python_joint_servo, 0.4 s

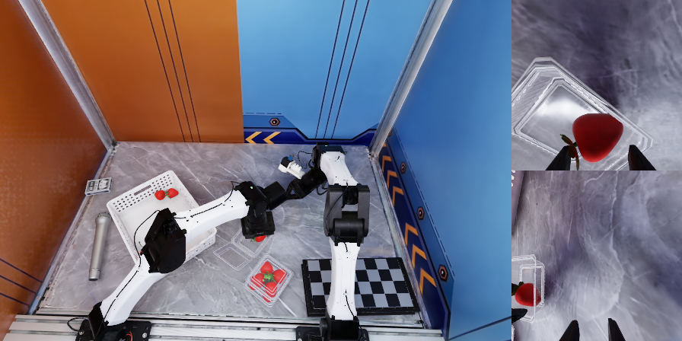R joints 1 134 113 -73 -40 -47, 438 -196 80, -6 63 -77, 72 -51 -47, 23. L joints -53 142 129 -72 1 -64, 302 -99 45, 4 -9 -99, 17 -98 10, 45. Camera -141 -108 920, 64 3 -77, 3 -100 -1
right.servo_j([0.018, 2.332, 1.970, -1.282, -0.693, -0.825])
right.gripper.move(0.023)
left.servo_j([-0.917, 2.478, 2.258, -1.252, 0.022, -1.109])
left.gripper.move(0.045)

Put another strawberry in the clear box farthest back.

right.gripper.move(0.022)
left.servo_j([-0.892, 2.300, 2.257, -1.350, 0.050, -0.932])
left.gripper.move(0.044)
